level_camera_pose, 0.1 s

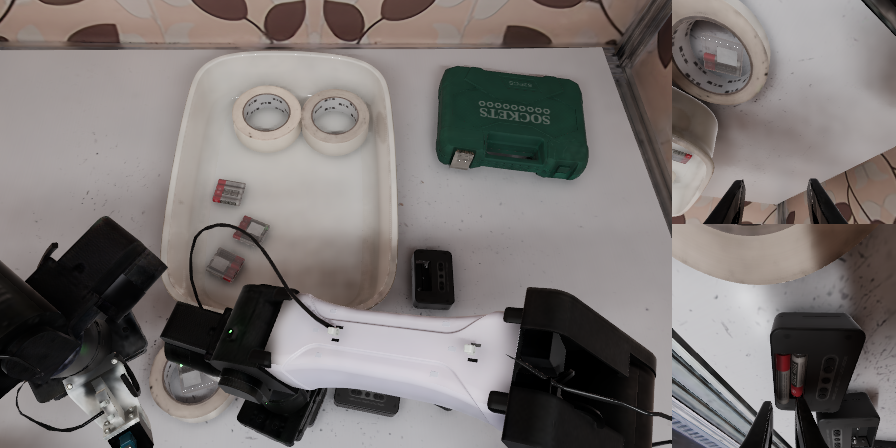R -25 681 111, 8 99 -9, 41 4 91, 14. L -230 585 158, -15 96 24, -85 0 -53, 46. Camera 729, 3 88 47, 100 -4 0
R494670278508599491541504591014 L443646290485596524415500447046

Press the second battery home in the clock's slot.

R493669278508599492541505591014 L443646290485596524415500447045
